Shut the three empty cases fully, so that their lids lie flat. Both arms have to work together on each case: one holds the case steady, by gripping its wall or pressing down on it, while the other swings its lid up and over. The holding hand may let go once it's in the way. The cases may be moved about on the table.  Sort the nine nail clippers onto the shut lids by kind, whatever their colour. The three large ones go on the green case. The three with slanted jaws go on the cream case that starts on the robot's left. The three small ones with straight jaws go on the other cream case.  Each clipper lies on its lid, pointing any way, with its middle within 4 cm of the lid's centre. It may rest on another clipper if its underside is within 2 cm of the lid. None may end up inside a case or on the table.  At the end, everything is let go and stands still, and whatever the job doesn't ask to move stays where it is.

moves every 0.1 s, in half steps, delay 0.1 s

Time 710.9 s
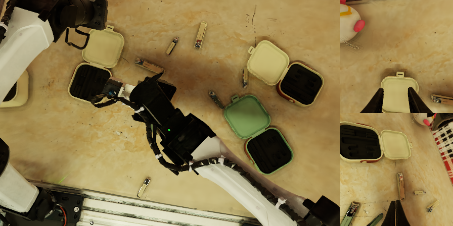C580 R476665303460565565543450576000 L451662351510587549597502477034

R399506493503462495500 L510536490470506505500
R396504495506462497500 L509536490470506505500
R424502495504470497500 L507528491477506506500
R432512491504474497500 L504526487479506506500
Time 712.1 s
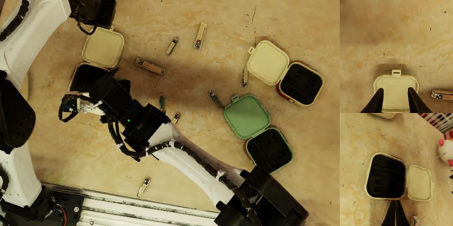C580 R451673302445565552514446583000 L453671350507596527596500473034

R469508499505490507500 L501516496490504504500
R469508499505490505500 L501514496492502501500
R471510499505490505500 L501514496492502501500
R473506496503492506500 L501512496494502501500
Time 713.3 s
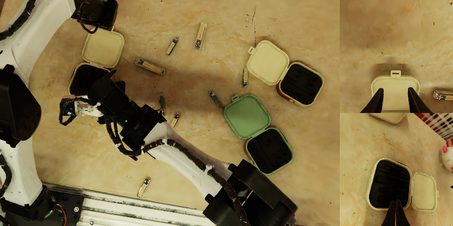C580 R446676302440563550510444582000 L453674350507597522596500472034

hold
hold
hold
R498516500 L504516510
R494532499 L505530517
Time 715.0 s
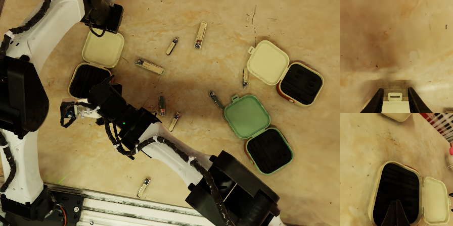C580 R443685303438561550510443581000 L454685354507597523596500471034

R513526492 L498516498
R511524494 L498514498
R511524492 L497516496
R511522494 L499516496
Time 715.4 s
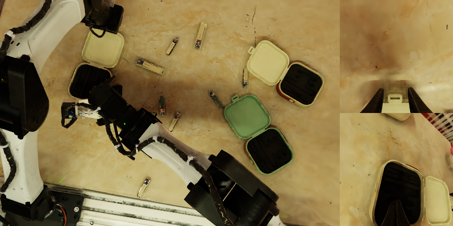C580 R443686303438561550510443582000 L454686354507597523596500470034

R508516497 L499514496
R506510499 L500508498
R506510497
R506512497
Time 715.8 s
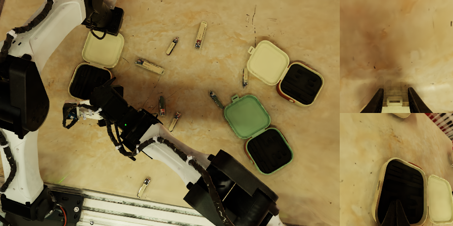C580 R443687302439561550511444582000 L454688353507597523596500470034

R506510497
R506510497
R506510497
R506510497
R506510497
R506510497
R506510497
R506510497
R506510497
R506510497
R506508497
R506510497
R506508497
R506514497 L500498500500500500483
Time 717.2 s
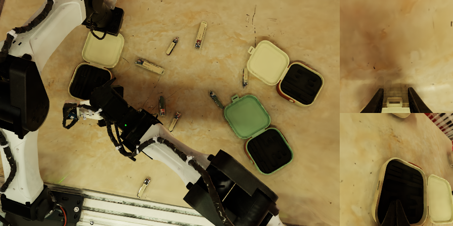C580 R443687302439561550511443582000 L454688353507597523596500470034

R504520497 L500498500500500500483
R504524497 L500498500500500500492
R506526497
R504526497 L500486498
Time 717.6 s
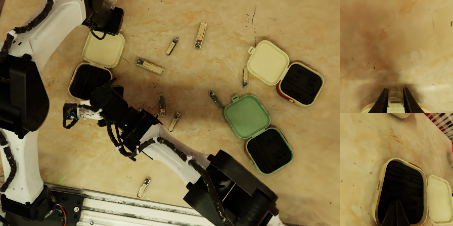C580 R443687302438560551511443582000 L454688353507597523596500470021

R506526497 L499474496
R506526497 L497454492
R506526497 L496434489
R506526497 L492408479498500502500
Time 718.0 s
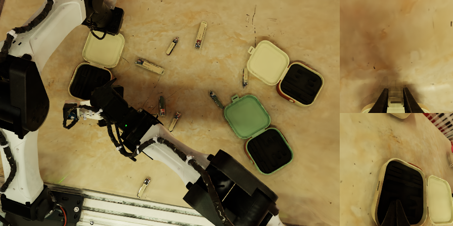C580 R443687302438560551512443581000 L454687353507597523596500470021

R506526497 L491386469
R506526497 L491396471
R506526497 L486396456
R506526497 L482404442
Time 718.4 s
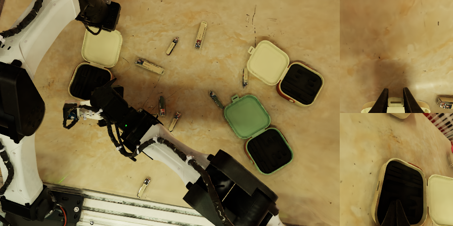C580 R443687302438560551512443581000 L453678351507597521596500471021

R506526497 L483418446498500500500
R506526497 L479424435
R506526497 L478432429
R506526497 L478440431
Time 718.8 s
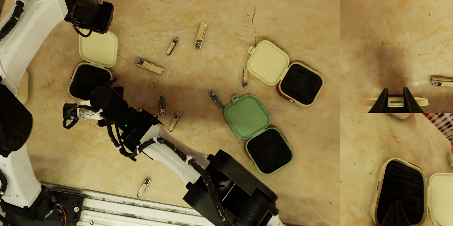C580 R443687302438560551512443581000 L451669344507597521596500470021

R506526497 L476444419496500501500
R506526497 L473456413494500501506
R508526497 L476466417494500501500
R508526497 L476474421494500501500
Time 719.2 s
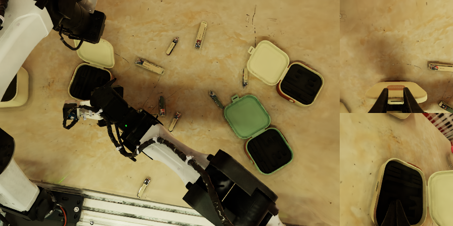C580 R443687302438560551512443581000 L448662335507597523595500470021

R508526497 L480484428492500503500
R508526497 L481490434492500503500
R508526497 L481492438490498504500
R508526497 L480494445490498504500
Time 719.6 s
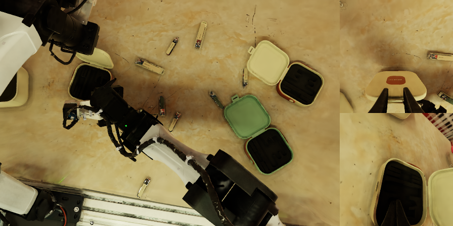C580 R443687302438560551512443581000 L446660328507597524595500470021

R508526497 L483498450490498504500
R508526497497500494500 L484500452490500504500
R508526497497500494500 L486502454490500504500
R508526497497500494500 L486504454490500504500
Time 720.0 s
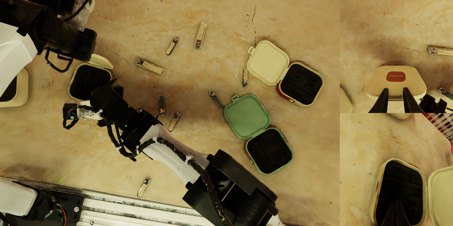C580 R443687302438560551512443581000 L445660324507597523596500470020

R508526497497500494500 L486504454490500504500
R508526497497500494500 L487504458489500504500
R507526495495500495500 L488504464489500504500
R507526495495500495500 L490504467489500504500
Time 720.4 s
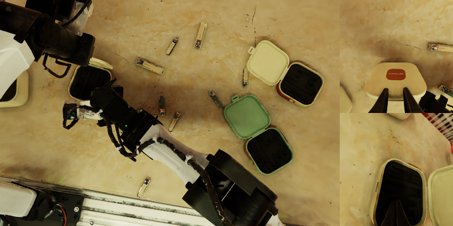C580 R443687302438559551512443581000 L444660322507597524595500470020

R507526495495500495500 L488504467489500504500
R508526497495500495500 L488504467489498504500
R507526495495500495500 L488504467489500504500
R508526497497500494500 L491504469490500504500
R508526497497500494500 L491502473490500504500
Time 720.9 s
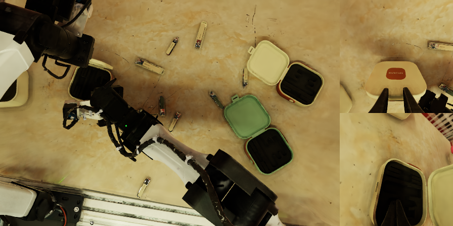C580 R443687302438559551512443581000 L444660321507597523596500470020

R508526497497500494500 L493502481492500501500
R507526495495500495500 L496500489
R507526495495500495500 L499498494
R507526495495500495500
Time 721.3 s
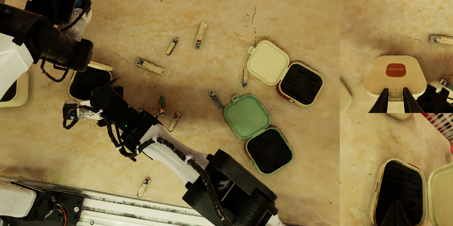C580 R443687303438559551512442581000 L443661318506598519596500470020

R508526497495500495500 L503496504
R510526496495500495500 L501496506
R508526497497500494500 L501496508
R510526496495500495500 L503496508
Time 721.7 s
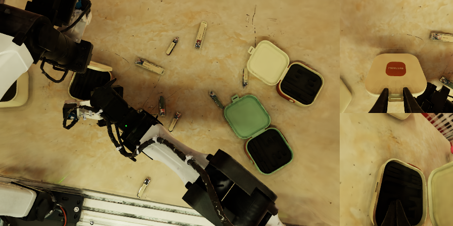C580 R443687303438559551512442581000 L443661317505598517596500470020

R510526496495500495500 L503496508
R509526494495500495500 L503496508
R510526496495500495500 L503496508
R508526497495500495500 L503496508
R510526496495500495500 L503496508
R507526495495500495500 L503496508
R510526496495500495500 L503496508
R510526496495500495500 L503496506
R510526496495500495500 L501498504
R510526496495500495500 L501496504
R504496499500500498500 L501494504502500500514
R500466502503500504500 L503490504502500500512
R499442504505500507500 L503488506504498499507
R497414505508500511500 L503482516
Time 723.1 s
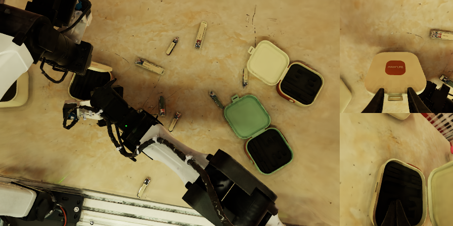C580 R443687303438559551512442581000 L442661316505599516595500470032

R493384507513500514500 L506478525506498499500
R490372510515500518500 L507476529508498499500
R488356512518500521500 L510490537506498499500
R483356517518500523500 L507506527
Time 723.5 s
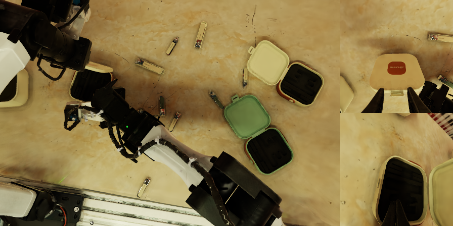C580 R445686301440562550510444582000 L443658318506598518595500470032

R477358520520500525500 L504512524
R477348520521500527500 L507520527
R475356522521500527500 L507516527
R475358522523500527500 L507514527
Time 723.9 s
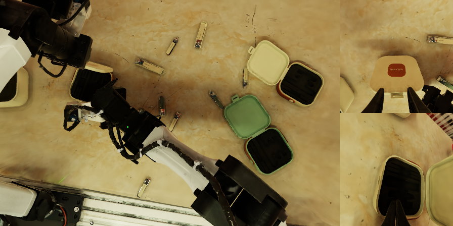C580 R446684300440563549510445583000 L443658319506598517595500470032

R483356517520500525500 L507522527
R491356510520500523500 L509532531
R490358510520500523500 L509530531
R497356505520500525500 L508536523
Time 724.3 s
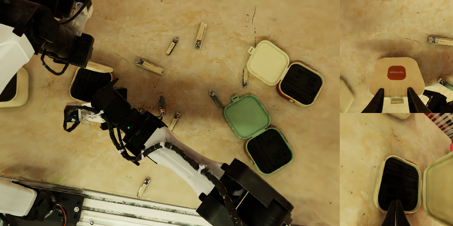C580 R447681299440563549510445583000 L444660320506598517595500470032

R502358500520500523500 L504538513
R516360487518500521500 L498542490
R522356484518500523500 L491538471
R525356480518500523500 L487532458504498499500
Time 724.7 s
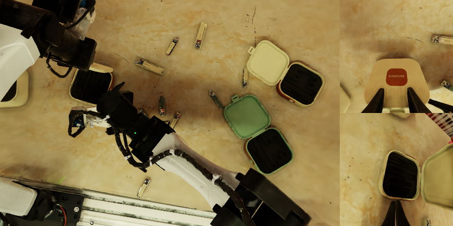C580 R453678295442565549509446583000 L443665318505599514595500470032

R529362477520500525500 L486522456508496499500
R525370480520500525500 L487534462510496498500
R521378482520500525500 L490548465508496499500
R502380498521500527500 L495540485506496499500
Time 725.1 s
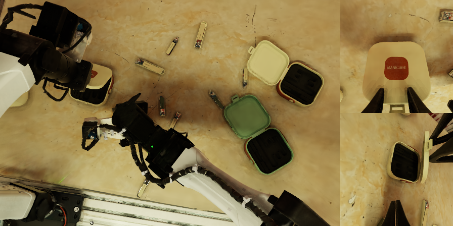C580 R462674288443566548508446584000 L440671307505599513595499469032

R493384505521500529500 L500540498508496499500
R485388509523500529500 L501536508510496498500
R487390508521500529500 L500542502508496499500
R482386513523500529500 L501532506508496499500
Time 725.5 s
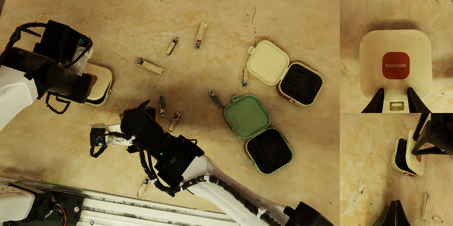C580 R466673284443567548508447584000 L439678302504599511595499469032

R473380519523500530500 L504526511510496498500
R469382521523500530500 L505522515510496498500
R469384521523500530500 L504522513508496499500
R469386521523500530500 L502522514508496499500
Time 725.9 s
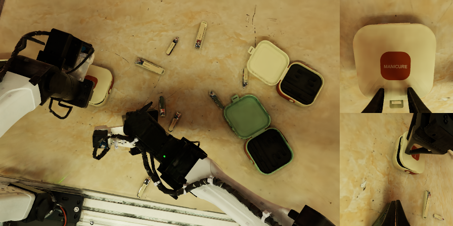C580 R467673283443567548508447584000 L438682301505599512595499469032

R469386521523500530500 L502524512506496499500
R471394521521500529500 L502524510504496499500
R476418516518500521500 L502522510504496499500
R482448513511500514500 L502522510
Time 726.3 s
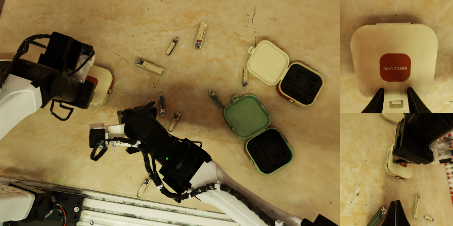C580 R465664285438559552512442581000 L438684301505599513595499469032

R487474508505500507500 L499520508
R493488505 L499518508
R496496503 L500516510
L499516508
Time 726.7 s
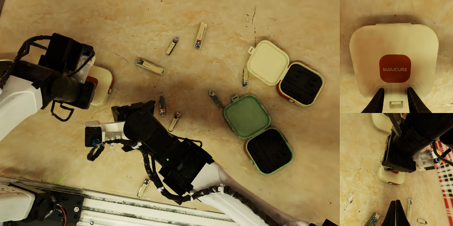C580 R463659286435554554515440578000 L439685301505599514595499469032

L499516508
L499516508
R500504500 L499514506
R502506500 L499512504
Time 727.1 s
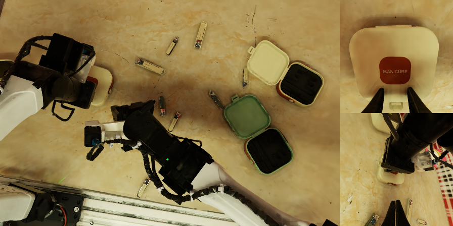C580 R463658286435554554516440578000 L439685302506599514595499469032

R502506500 L501510504
R502506500 L500510502
R502506500 L498510502
R502506500 L498510502
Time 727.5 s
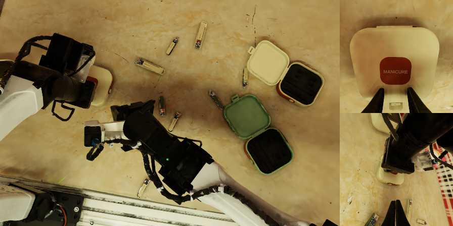C580 R463658286435553554516440578000 L439685302506599514595499470032

R502506500 L498510502
R502506500 L498510502
R502506500 L498510502
R502506500 L498510502
R502506500 L500510502
R502506500 L500510502
R502506500 L498510502
R502506500 L498510502
R500504500 L498510502
R500504500 L498510502
L498510502
L498510502
L500510502
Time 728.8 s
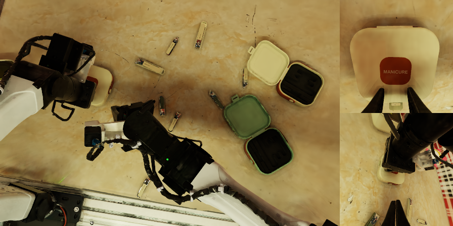C580 R463658286435554554515440578000 L439685302506599514596499470032

R521502505494502499534 L500510502
R540502509487506498534 L498510502
R565502511477510498522 L498510502
R586494514469516499500 L498510502
R570484504476512500500 L500510502
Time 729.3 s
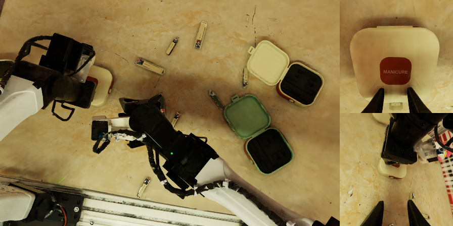C580 R469661289439560552517445582034 L439685302506599514596499470032

R569482498472514501500 L500490502
R572488496467514499500 L498470502
R560490496472512501500 L500466502
R565484501472516501500 L525454494502508498500
